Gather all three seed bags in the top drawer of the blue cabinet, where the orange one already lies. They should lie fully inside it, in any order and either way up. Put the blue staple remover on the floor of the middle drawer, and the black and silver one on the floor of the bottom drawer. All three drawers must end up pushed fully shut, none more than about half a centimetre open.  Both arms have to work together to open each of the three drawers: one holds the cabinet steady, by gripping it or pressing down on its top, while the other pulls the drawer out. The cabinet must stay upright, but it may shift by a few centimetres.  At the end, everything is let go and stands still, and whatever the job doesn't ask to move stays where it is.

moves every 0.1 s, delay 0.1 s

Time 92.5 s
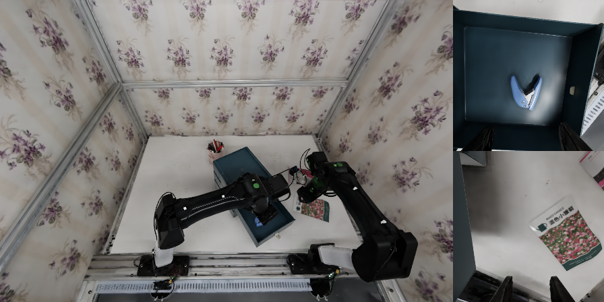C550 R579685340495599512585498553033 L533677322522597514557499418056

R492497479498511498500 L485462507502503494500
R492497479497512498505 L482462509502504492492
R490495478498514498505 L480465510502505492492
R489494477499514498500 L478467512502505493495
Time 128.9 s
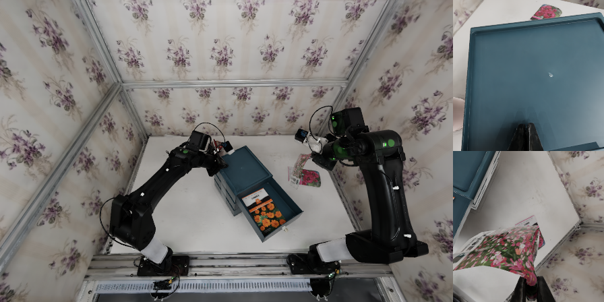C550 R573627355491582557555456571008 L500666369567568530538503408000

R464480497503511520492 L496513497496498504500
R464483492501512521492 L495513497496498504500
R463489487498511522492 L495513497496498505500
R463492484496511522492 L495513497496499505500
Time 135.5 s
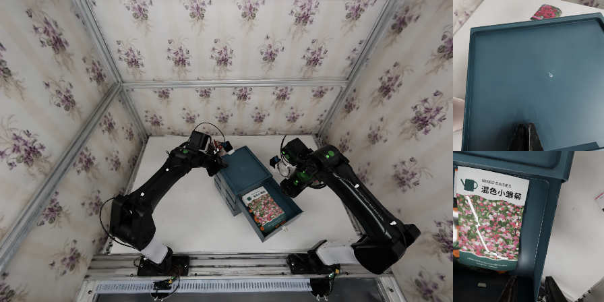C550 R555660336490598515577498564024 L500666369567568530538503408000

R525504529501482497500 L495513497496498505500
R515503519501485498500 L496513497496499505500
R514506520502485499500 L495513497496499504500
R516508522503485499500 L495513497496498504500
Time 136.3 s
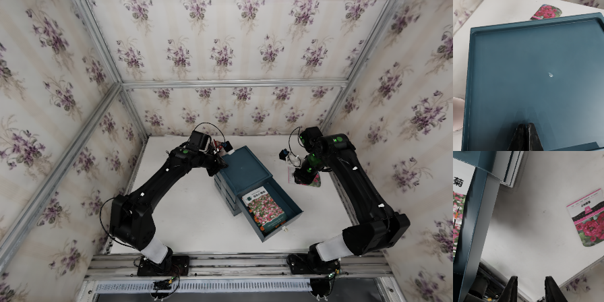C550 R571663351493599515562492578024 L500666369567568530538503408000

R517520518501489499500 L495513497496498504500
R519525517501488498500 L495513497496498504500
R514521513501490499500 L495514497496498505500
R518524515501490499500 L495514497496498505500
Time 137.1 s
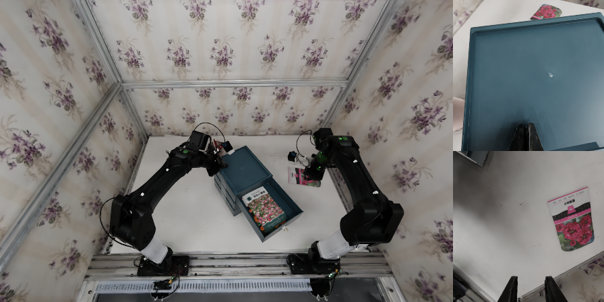C550 R585674360496599516549489586024 L500666369567568530538503408000

R525530517500488498500 L495513497496498505500
R529534519500488497500 L495514497495498504500
R528534519500486497500 L495514497495498504500
R527533519500486497500 L495513497496498505500
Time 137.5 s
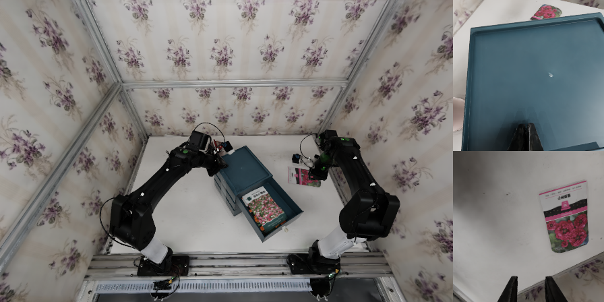C550 R594682365497599515541488590024 L500666369567568530538503408000

R528532519500486497500 L496514497496499505500
R529533518500486496500 L495513497496498505500
R527532517500486496505 L495513497495498504500
R524529515500487497505 L495514497495498504500
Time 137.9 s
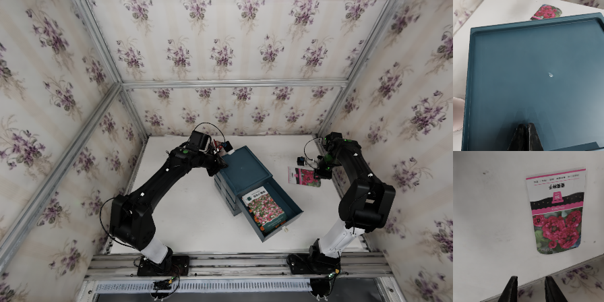C550 R604691371498599515531486594025 L500666369567568530538503408000

R518525512500489497500 L495514497495498505500
R515521509499491498500 L496513497496499505500
R512516508499493498500 L495513497496498505500
R510514506499494499500 L495513497495498504500
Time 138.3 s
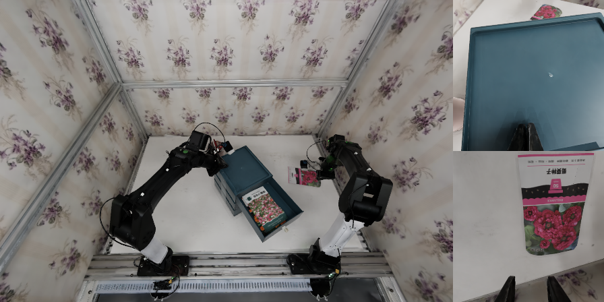C550 R611698374499599515522486597028 L500666369567568530538503408000

R509511506500495499500 L495513497495498504500
R508509506500496499500 L495513497495498504500
R506508505500497499500 L495514497496499505500
R505509504 L496513497496499505500
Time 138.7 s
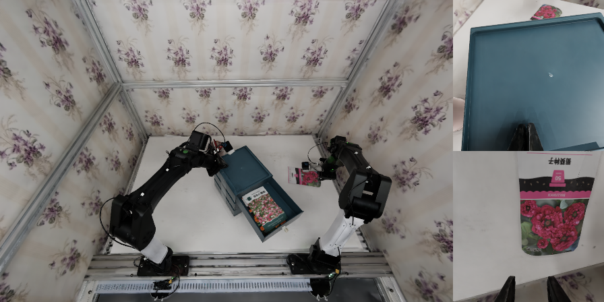C550 R614701376500599514518486597028 L500666369567568530538503408000

R505509502498498500500 L495514497495498505500
R505510501 L495513497496498504500
R504509500 L495513497496498504500
R501506499 L495514497495498505500
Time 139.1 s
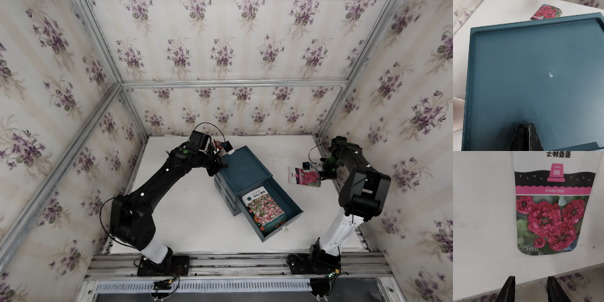C550 R616702377500599514516486598028 L500666369567568530538503408000

R499504499 L495514497495498505500
R499504499 L495513497496498504500
R499504499 L495513497496498504500
R499504499 L495514497495498505500
R499504499 L495514497495498505500
R499503499 L495513497496498504500
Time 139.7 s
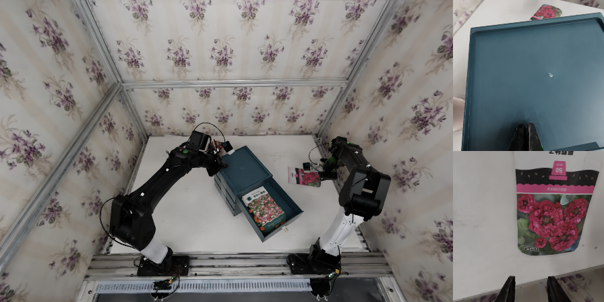C550 R616703377500599513516487598028 L500666369567568530538503408000

R499502499 L495513497496498504500
L495513497496498505500
L495514497495498505500
L495513497495498504500
L495513497495498504500
R501506502500501500500 L495514497495498505500
R503512504501502500500 L496513497496499505500
R503524501499504501505 L495513497496499505500
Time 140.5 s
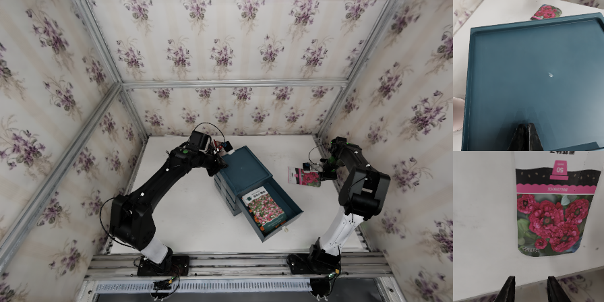C550 R616704377500599513516487598028 L500666369567568530538503408000

R503535497497505502505 L495513497495498504500
R501535493494504502500 L495514497495498505500
R501529492493504503500 L495514497495498505500
R500520495495503502500 L495513497496498505500
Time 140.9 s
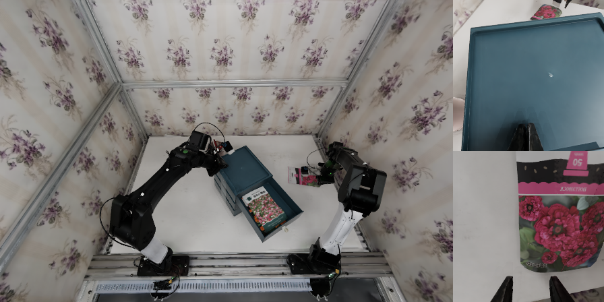C550 R617713376498600509517492598032 L500666369567568530538503408000

R500516496496503502500 L495514497495498505500
R500514497496503502500 L495513497495498504500
R500515497495503502500 L495514497495498504500
R500512498496503502500 L496514497496498505500
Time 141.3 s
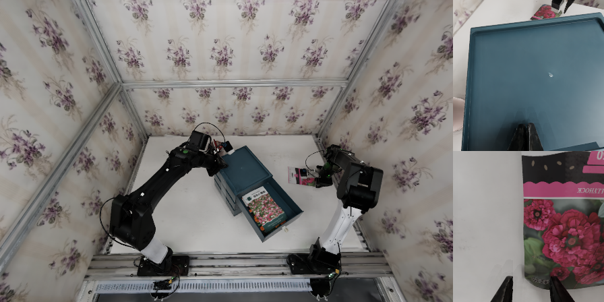C550 R617719375497600504518497598032 L500666369567568530538503408000

R501508500497503501500 L496514497496499505500
R500507498497502501500 L495513497496499505500
R498512494496502502500 L495513497495498504500
R498512493496502502500 L495513497495498504500
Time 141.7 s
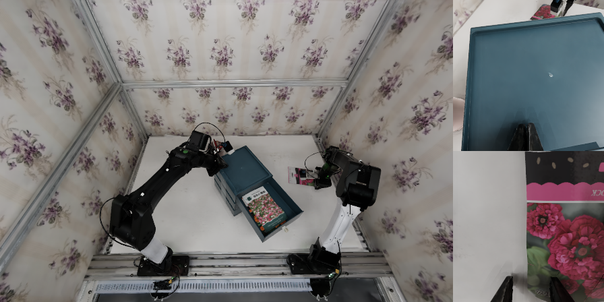C550 R617721375496600501518499598032 L500666369567568530538503408000

R498511494496502502500 L495513497496498505500
R498511494496502502467 L496513497496499505500
R498511494496502502467 L495513497496498504500
R498513497498502501484 L495513497496498504500
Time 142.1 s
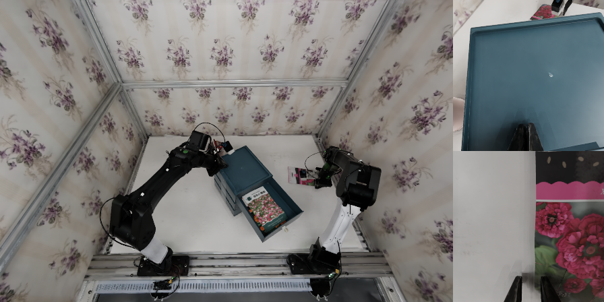C550 R617721374495600499518502598012 L500666369567568530538503408000

R499510499499502501492 L495514497495498505500
R498510498499502501492 L495514497495498505500
R498510497498502501492 L495514497496498505500
R497510497 L495513497496498504500
R498510497 L495513497495498504500
R496500492496502502492 L495514497495498505500
R495490487494501503492 L495514497496498505500
R495469489495502502492 L495513497496499505500
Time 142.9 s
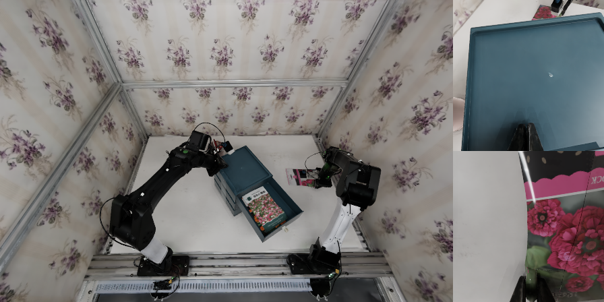C550 R617721374495600499519502598008 L500666369567568530538503408000

R494449490496502502492 L495514497495498504500
R493436494497501502492 L495513497495498504500
R493430495 L495513497496498505500
R490428494 L496514497495499505500
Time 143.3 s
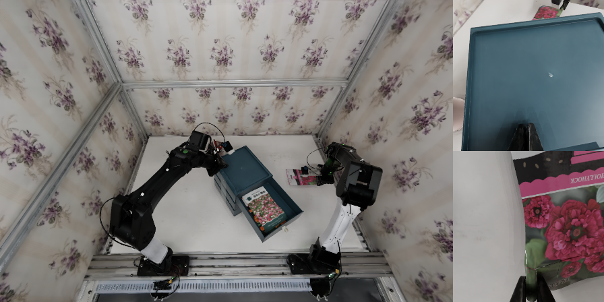C550 R617713375494600496520505598008 L500666369567568530538503408000

R486428491 L495513497496498504500
R483430489 L495513497495498504500
R482432487 L496513497496498504500
R483433490502500500492 L496513497496499504500
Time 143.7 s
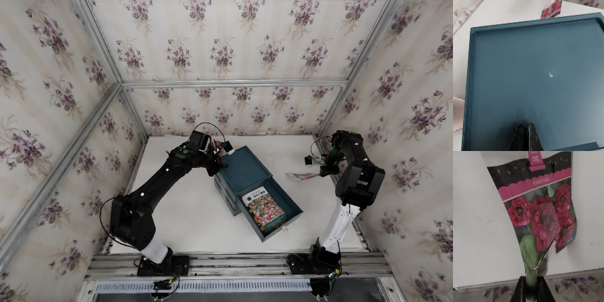C550 R617697378495600498520503598008 L500666369567568530538503408000

R485433494506501498492 L495513497496499504500
R484429493512501497492 L495513497496498504500
R483421493518501495492 L496513497496498504500
R484425489518500495492 L496514497496499504500
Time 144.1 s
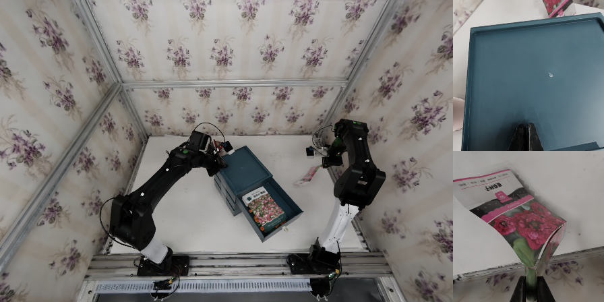C550 R614682380497600505521496598008 L500666369567568530538503408000

R486432488517500496492 L495514497496498505500
R490453489511500497492 L495513497496498504500
R492471489506500499492 L495514497496498504500
R493481491 L496513497496498504500
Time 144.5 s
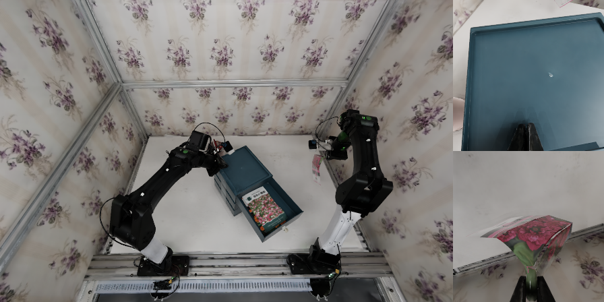C550 R612667380501598519520481596008 L500666369567568530538503408000

R493482491 L496514497496498504500
R493482491 L495514497496498505500
R493482491 L495514497496499505500
R494483492 L495513497496499505500
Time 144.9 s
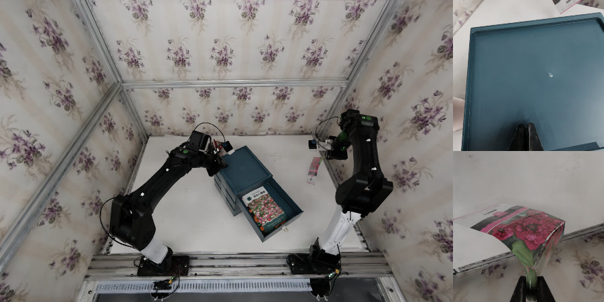C550 R612667380501598519520481596008 L500666369567568530538503408000

R496485493 L495514497496498504500
R499491496 L495513497496498504500
R500497500 L495514497495498505500
R500502502 L495513497495498505500
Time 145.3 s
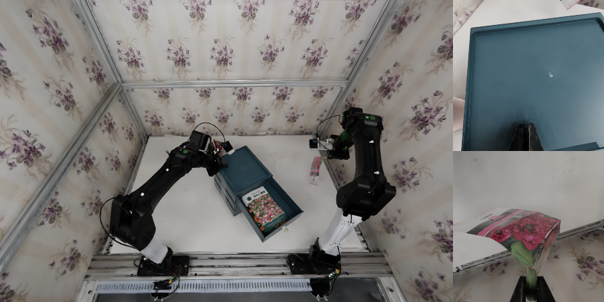C550 R610662377502597522520478596008 L500666369567568530538503408000

R500502502 L495513497496498504500
R500503502 L495513497496498504500
R500503502 L495514497496498504500
R500503502 L496514497496498504500
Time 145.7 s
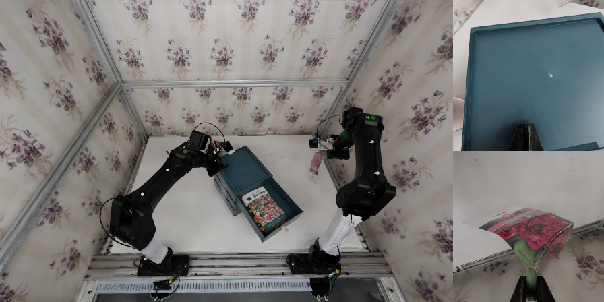C550 R610662377502597522520478595008 L500666369567568530538503408000

R500503502 L495514497496498505500
R500503502 L495514497496498505500
R500503502 L495513497496499505500
R500503501 L495513497495498504500
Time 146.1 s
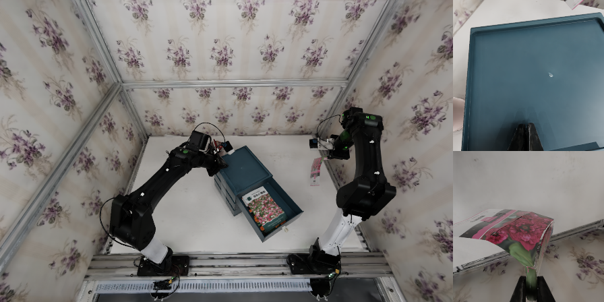C550 R610662377502597522520478595008 L500666369567568530538503408000

R500503501 L495514497495498504500
R500503501 L495513497496498505500
R495498498500503500492 L495513497496499505500
R491493496501506501492 L495514497496499505500
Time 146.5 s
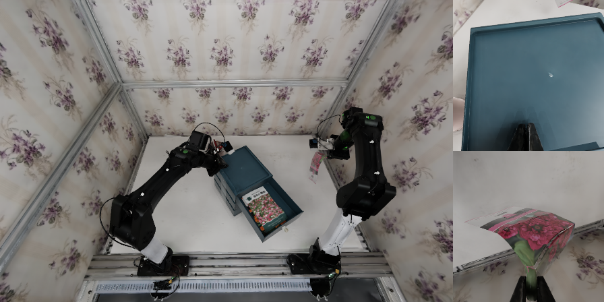C550 R610662377502597522520478595008 L500666369567568530538503408000

R481484491504509501492 L495514497495498504500
R475474486506511501492 L495513497495498504500
R472465481510512501492 L495513497496498505500
R472459479512513501492 L496514497496499505500
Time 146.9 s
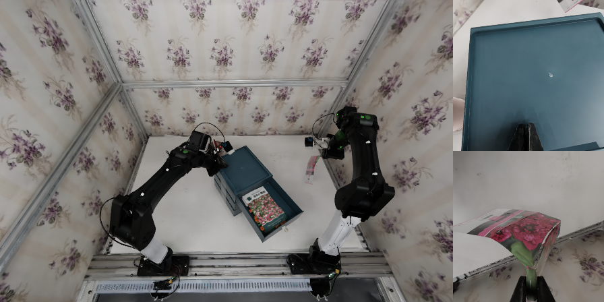C550 R603659377501597524526476594008 L500666369567568530538503408000

R474460478512514502492 L495514497495498504500
R475464479511514503492 L495513497495498504500
R475467480511514504492 L495513497495498505500
R475467480511514505492 L496513497496499505500
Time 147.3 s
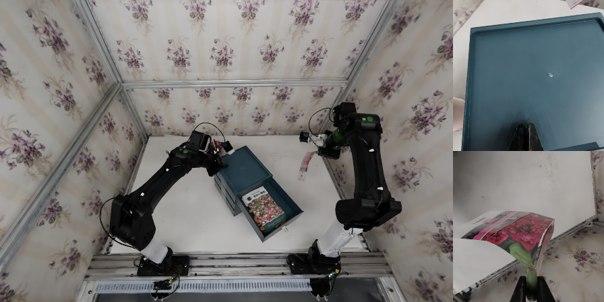C550 R593648372501593536536466587008 L500666369567568530538503408000

R475466480512513506492 L495513497496499505500
R475465481512513508492 L495513497496498504500
R476464482513513509492 L495513497496498504500
R476462482513514511492 L495513497496498504500
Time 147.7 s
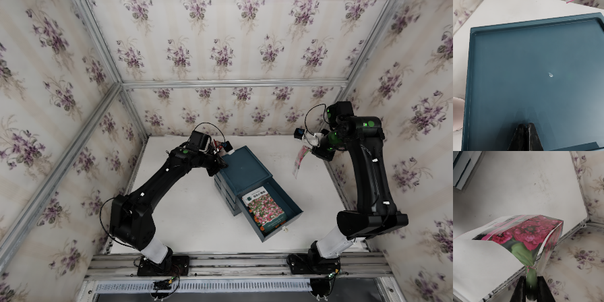C550 R582639367497590544545461580008 L500666369567568530538503408000

R472458480514514514492 L495514497496498505500
R468455478515515518492 L496514497496498504500
R466459476512514519492 L495513497496498504500
R468465476509514520492 L495514497496498504500
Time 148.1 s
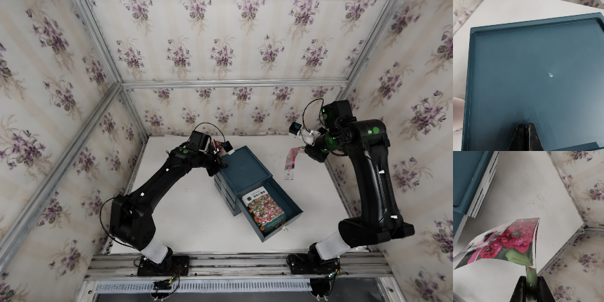C550 R570629361489583554557461572008 L500666369567568530538503408000

R475472481507513518492 L495514497496499505500
R476480481503512518492 L495514497496499505500
R474482480502511519492 L495513497496498504500
R475483481501510518492 L495513497495498504500
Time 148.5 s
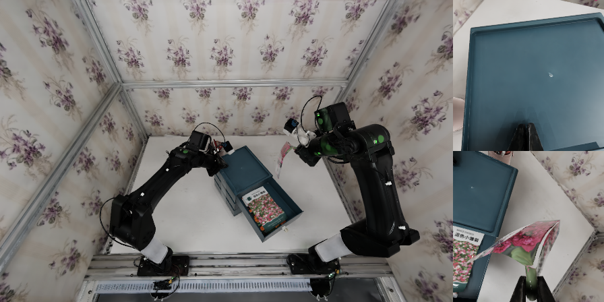C550 R558623355479579557568470567008 L500666369567568530538503408000

R473484479500510518492 L495513497496498504500
R472486479498510519492 L495513497496498505500
R470493480495510517492 L496514497496499505500
R472499483492510515492 L495514497496498504500
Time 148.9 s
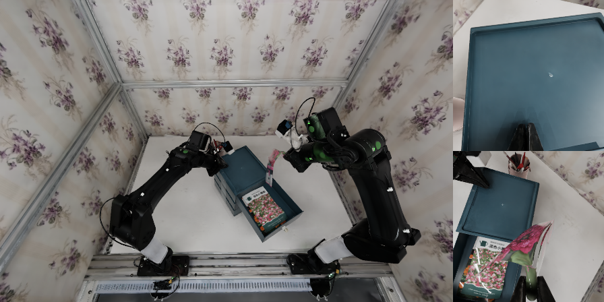C550 R546622347469578554574485565008 L500666369567568530538503408000

R481514492489511509492 L495514497495498504500
R489528501487511503492 L495513497496498505500
R497538502485510498492 L495513497496498505500
R500539500486509496492 L495513497496498504500
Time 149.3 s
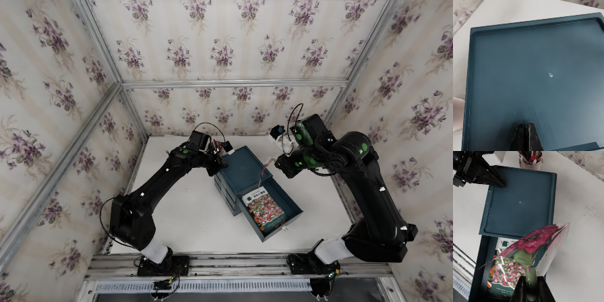C550 R541628343468584545580498560008 L500666369567568530538503408000

R505532488490507497492 L495514497495498504500
R510527478492505498492 L495514497495498504500
R513519471495504500492 L495514497496498505500
R513513468498504502492 L496513497496499505500
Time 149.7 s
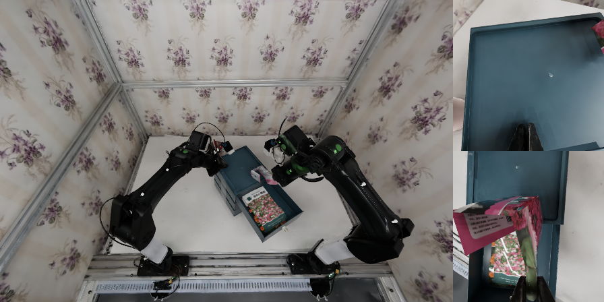C550 R542643339478592531583501556008 L500666369567568530538503408000

R511515468497504501492 L495513497496499505500
R507517473497503500492 L495513497496498504500
R502523479494504497492 L495513497495498504500
R498529481492505495492 L495513497496498505500
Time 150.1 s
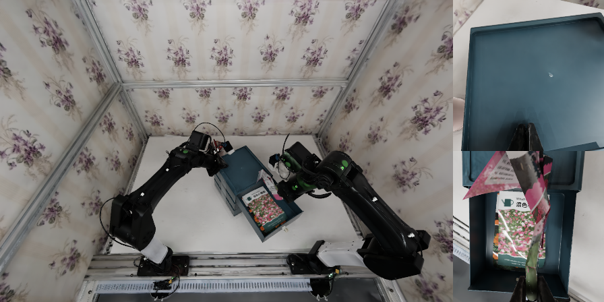C550 R545649327479595525584504554008 L500666369567568530538503408000

R495532481491505494492 L495513497496498504500
R490534483491505492492 L495513497496498504500
R484533487491505492492 L495514497495498504500
R479534490491505491492 L495513497496498505500
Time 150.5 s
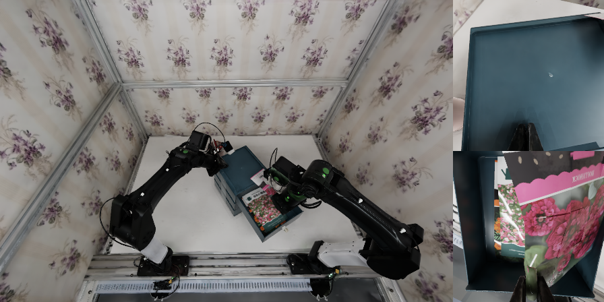C550 R543660319488598513585503553008 L500666369567568530538503408000

R476535492494505493492 L495513497496499505500
R474534491498504496492 L495513497496499504500
R477528493501504500492 L495513497496498504500
R485521494501503500492 L496513497495498504500
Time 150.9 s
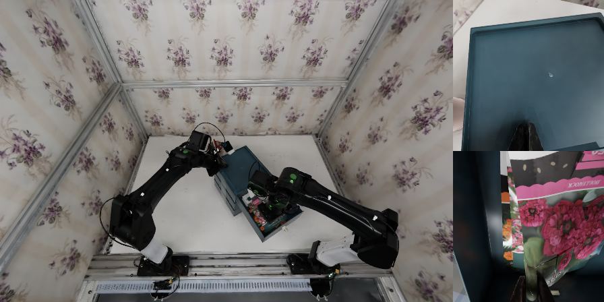C550 R536672315499600504585499552008 L500666369567568530538503408000

R493516495501502499492 L496514497495499505500
R497510498 L495513497496498505500
R499505500 L495514497496498504500
R499502503502501500517 L495513497496498504500
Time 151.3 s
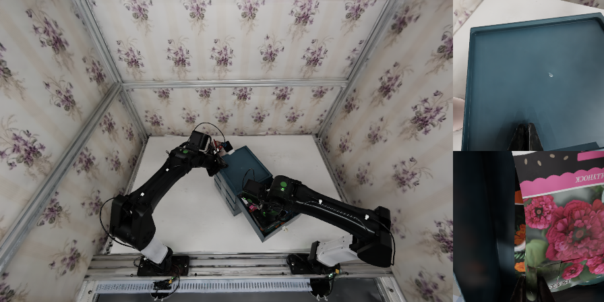C550 R533677312499600503586499551008 L500666369567568530538503408000

R500501503502501500517 L496513497496498504500
R500501503502501500514 L495513497496498505500
R500501503 L495513497496498505500
R501501503 L495513497496499505500
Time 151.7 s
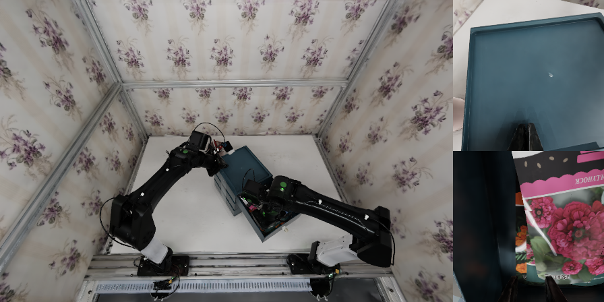C550 R533677312499600503587499550024 L500666369567568530538503408000

R501501502 L495514497496498504500
R504481506502500501500 L495513497496498504500
R507460509503500503500 L495514497496498504500
R510445515508500509500 L495513497496498505500
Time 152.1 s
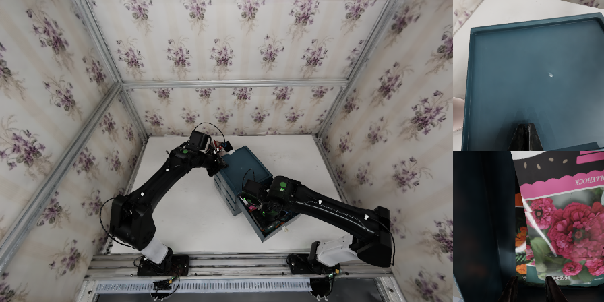C550 R532675313498600504587500550024 L500666369567568530538503408000

R514442518511499514500 L495513497496498504500
R517463511508499509500 L495513497495498504500
R514477505505498505500 L495513497495498504500
R508489501503497501500 L495513497496499505500
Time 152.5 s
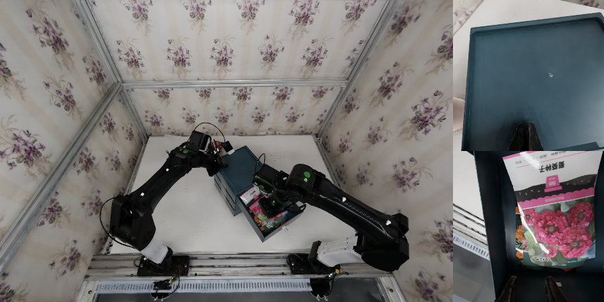C550 R535661317487598512587506548024 L500666369567568530538503408000

R504493502 L496513497496499505500
R503493502 L496513497496498504500
R503493502 L495513497496498504500
R502494502 L495514497495498505500
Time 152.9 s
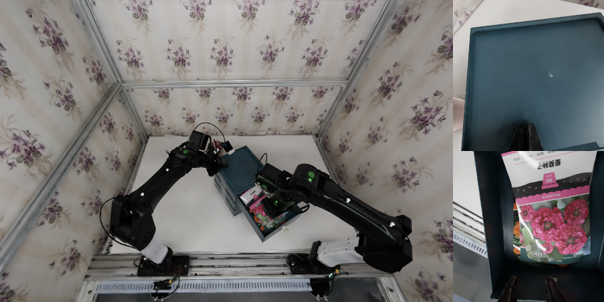C550 R536660317487598512586505550024 L500666369567568530538503408000

R502496502 L495514497496499505500
R502497501 L495513497496498504500
R501498500 L495513497496498504500
L495514497495498504500
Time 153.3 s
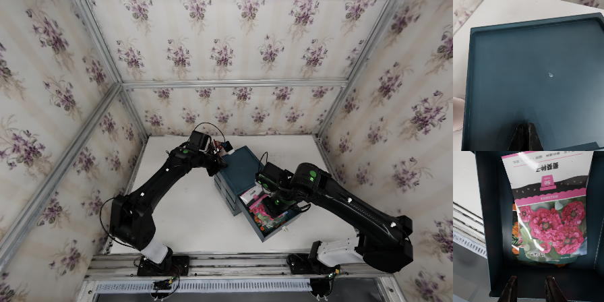C550 R536659317487598513586505551024 L500666369567568530538503408000

L495514497495498505500
L495514497496498505500
L495513497496498505500
L495513497495498504500
L495514497495498504500
